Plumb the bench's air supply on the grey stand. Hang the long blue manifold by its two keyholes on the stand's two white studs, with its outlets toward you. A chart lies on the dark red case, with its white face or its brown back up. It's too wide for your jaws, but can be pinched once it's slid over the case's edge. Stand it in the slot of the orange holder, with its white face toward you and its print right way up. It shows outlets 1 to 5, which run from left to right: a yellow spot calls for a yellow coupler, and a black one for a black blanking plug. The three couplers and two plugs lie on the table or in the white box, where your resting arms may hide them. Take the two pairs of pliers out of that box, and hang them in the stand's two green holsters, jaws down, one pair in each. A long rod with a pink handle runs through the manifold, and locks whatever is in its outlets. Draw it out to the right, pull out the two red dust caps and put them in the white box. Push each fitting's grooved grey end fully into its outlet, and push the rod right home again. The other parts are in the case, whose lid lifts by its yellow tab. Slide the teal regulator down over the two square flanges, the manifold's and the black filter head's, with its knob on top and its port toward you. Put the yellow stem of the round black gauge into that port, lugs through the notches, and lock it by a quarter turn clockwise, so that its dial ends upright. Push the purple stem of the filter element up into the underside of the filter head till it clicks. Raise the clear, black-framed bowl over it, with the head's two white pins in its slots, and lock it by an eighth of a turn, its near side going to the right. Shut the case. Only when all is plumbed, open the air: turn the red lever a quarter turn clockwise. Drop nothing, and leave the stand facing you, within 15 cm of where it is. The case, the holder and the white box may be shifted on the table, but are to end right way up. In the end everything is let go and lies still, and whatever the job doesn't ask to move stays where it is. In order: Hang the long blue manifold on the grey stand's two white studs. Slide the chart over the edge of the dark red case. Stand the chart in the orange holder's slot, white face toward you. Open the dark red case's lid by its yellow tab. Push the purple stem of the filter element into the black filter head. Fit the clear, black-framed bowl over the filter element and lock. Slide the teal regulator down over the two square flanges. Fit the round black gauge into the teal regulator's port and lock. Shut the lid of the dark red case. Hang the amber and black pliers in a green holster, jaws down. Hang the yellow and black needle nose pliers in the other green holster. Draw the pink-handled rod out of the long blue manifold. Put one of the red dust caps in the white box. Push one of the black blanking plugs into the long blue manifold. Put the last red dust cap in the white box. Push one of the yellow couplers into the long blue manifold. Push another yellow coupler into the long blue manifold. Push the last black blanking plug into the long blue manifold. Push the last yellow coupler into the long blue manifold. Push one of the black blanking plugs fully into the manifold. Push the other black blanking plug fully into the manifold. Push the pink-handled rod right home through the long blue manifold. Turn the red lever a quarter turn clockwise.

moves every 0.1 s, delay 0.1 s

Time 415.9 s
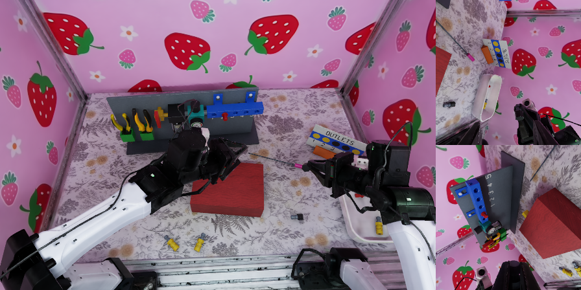C557 R559654341445552565508581442013 L518647344578538551530407523048

R454456537531494519490 L511486508504498495500
R455459537530496517490 L508485504504499496500
R454471538525498514490 L506485502504500496500
R453481539520500511490 L506486501504500496500
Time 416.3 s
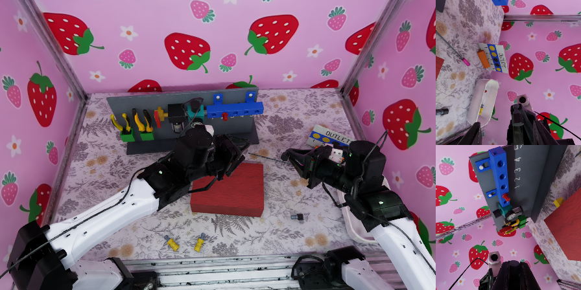C557 R544652348434532568500591458013 L519647346577536553529407522048

R463483533516502509490 L506487500503501497500
R473480526515503508490 L505488500503501497500
R487470518515503508490 L504490500502501498500
R492468512513501508490 L503494500
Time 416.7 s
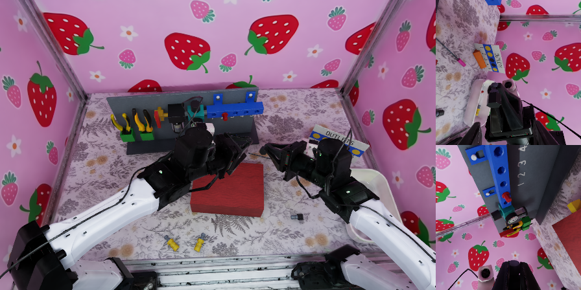C557 R535657355434528570498592461013 L520645346578534553527406520048

R494473507510500506490 L502498500
R494477504508499505490
R494480504508499505490
R493480503507498505490
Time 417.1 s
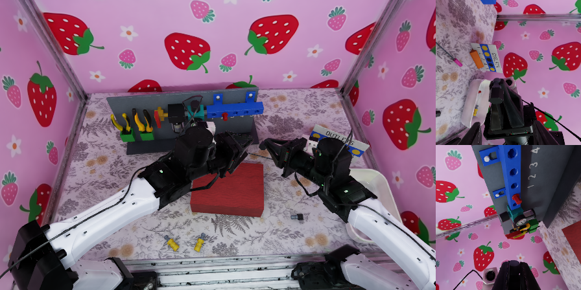C557 R535655357435525572496593464013 L521644346578533553526406520048

R494482502507498504490
R495486501505498503490
R496489501504499502490
R498493500
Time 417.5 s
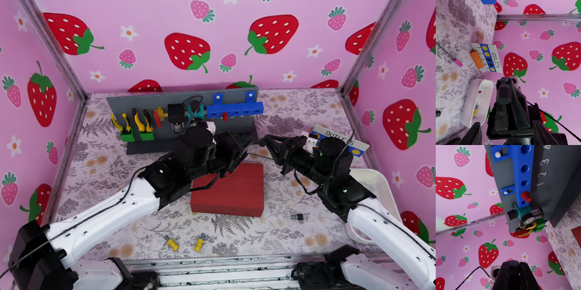C557 R534651357434519572493595469013 L521644346578533553526406520048

R499496500
R500497500
R500498500
hold
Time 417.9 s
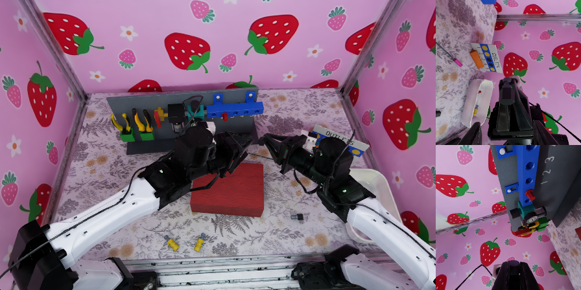C557 R534650357433518572492595470013 L521644346578533553526406520048

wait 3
L502501501
L503501502
L509504505501500499500
L513505506
L516506508
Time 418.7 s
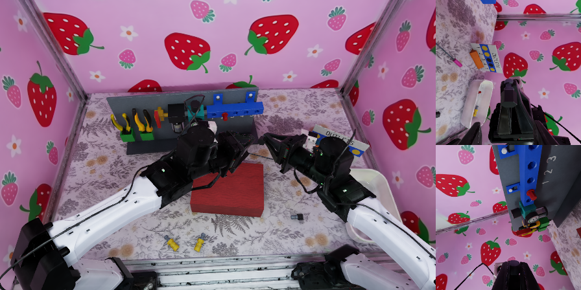C557 R533650357433517572492595470013 L523645347578533553527406520048

L516504509
L513499509502499498500
L510498508502499497500
L508497507502499497500
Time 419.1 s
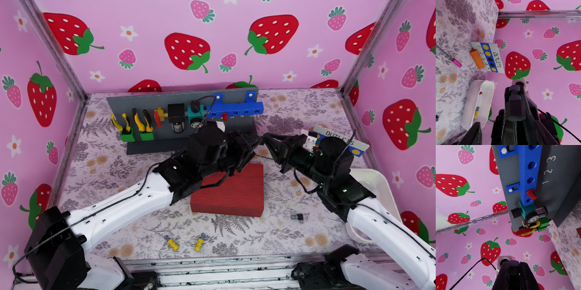C557 R533650357433517572492595470013 L527648349579533552527406519048

L508498506502499498500
L508499506
L506499505
L505499505
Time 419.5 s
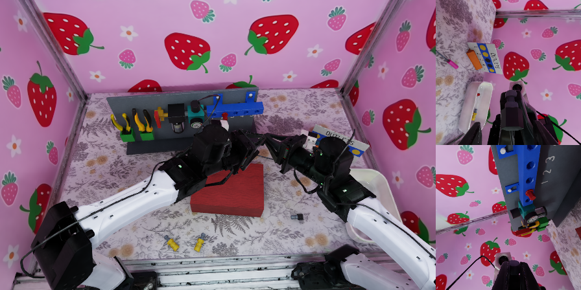C557 R533650357433518572492595470013 L530648351579532552526405518048

L505499505
L504499504
L502499502
hold
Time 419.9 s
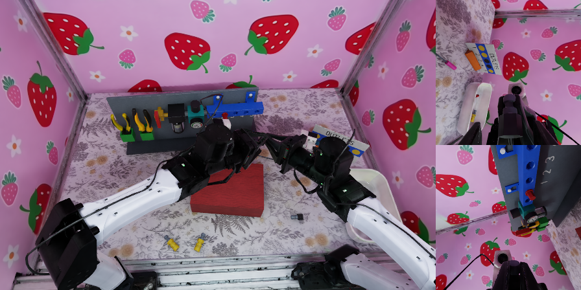C557 R533650357433518572492595470013 L531648352579532552526405518048

hold
hold
L500499501501499499460
L500500501501499499460
L500500501500499499470
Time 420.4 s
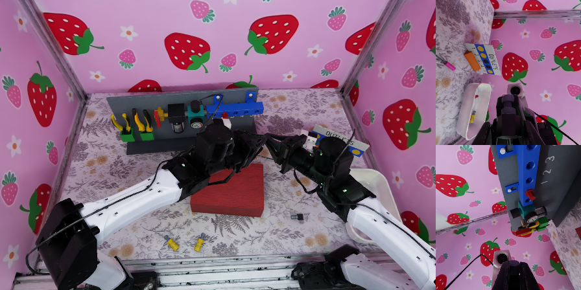C557 R533650357433518572493595469013 L531648352579531553526405517020

L500501501500499500480
L500501501500499499480
L500501501500500500480
L499501501
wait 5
R500500500500500500514
R500500500500500500512
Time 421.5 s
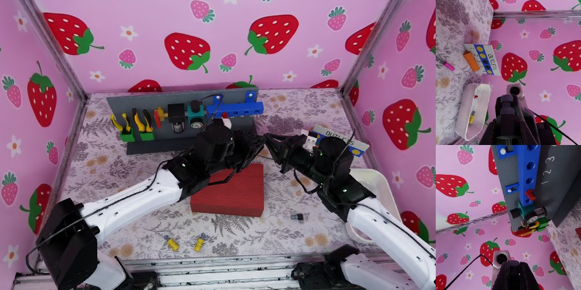C557 R534650357433518572493595470013 L531648352579531553525405517020

R500500500500500500510
L500504498
L500506498
L500505498
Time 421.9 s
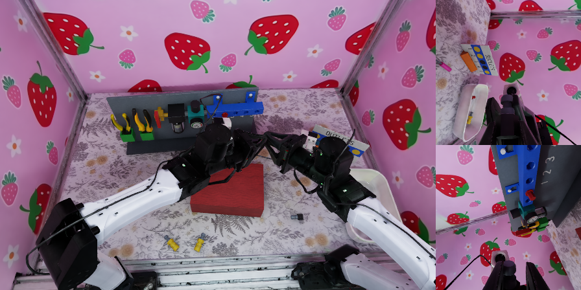C557 R534650357433518572493595470024 L531647352580529553524404516020

L499505499
L499504499
L499504499
L500504498
L500503499
